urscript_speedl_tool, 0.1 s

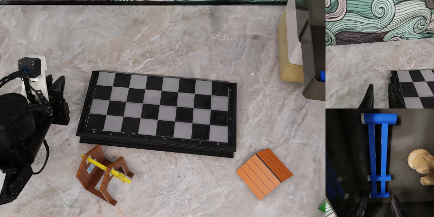R 416 544 380, 1 100 2, 16 -2 99, 36. L -228 593 407, 12 25 96, 99 1 -13, 20. Camera 731, -1 87 50, 100 1 0

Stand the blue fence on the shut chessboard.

speedl(in_tool([0.000, -0.002, 0.039, 0.00, 0.00, 0.00]), a=5) # right
rq_move(159) # right
speedl(in_tool([0.000, 0.000, 0.000, 0.00, 0.00, 0.00]), a=5) # left
rq_move(200) # left
